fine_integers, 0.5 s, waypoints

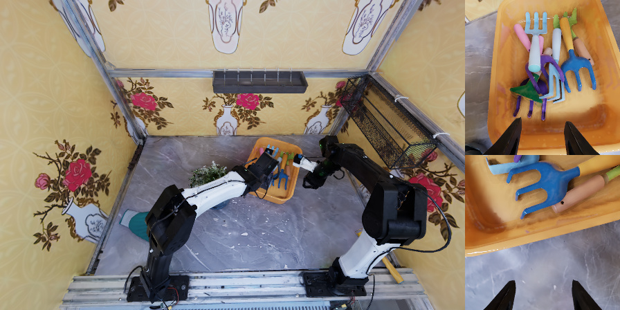R 363 -289 104, 14 18 -97, 78 -63 -1, 56. L 374 -78 141, 61 -30 -74, -46 -89 -2, 42. Camera -60 56 796, 64 -2 -77, -2 -100 0
36330,-28908,10390,-27269,-12963,-3127,5618,37410,-7823,14141,27129,-6780,10624,4157

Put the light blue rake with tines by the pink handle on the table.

36195,-29016,10968,-27379,-12762,-3579,5564,42278,-9507,12186,26920,-7571,9860,4060
